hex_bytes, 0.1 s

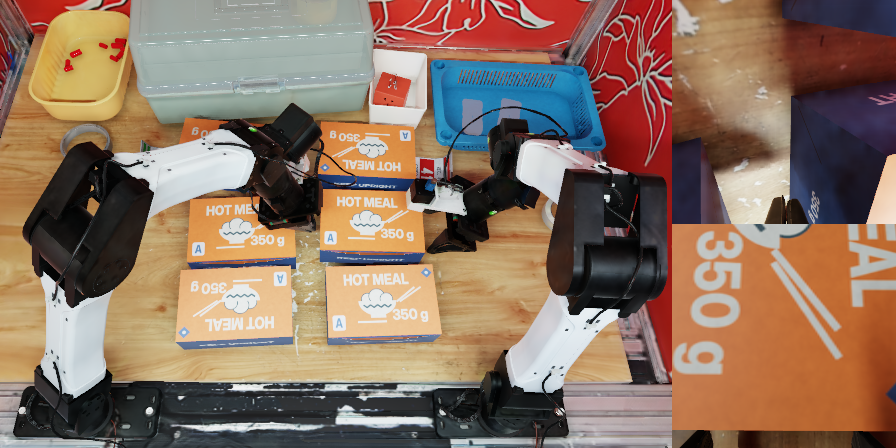R 204 817 426, -55 83 -2, 0 2 100, 69. L -7 816 428, 39 92 -2, 92 -39 0, 0. Camera 852, 4 88 47, 100 -5 0

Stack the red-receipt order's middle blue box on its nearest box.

81D80980D8008008003C580782380F800800800FFF
